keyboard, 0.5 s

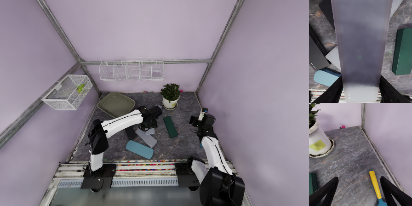R 345 651 369, 24 59 77, 95 0 -30, 89. L -42 677 319, 2 99 16, 99 -5 16, 68. Camera 794, 0 77 63, 100 0 0

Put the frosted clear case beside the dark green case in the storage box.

L> a113 r10 w73 i1 e14 j2 x41
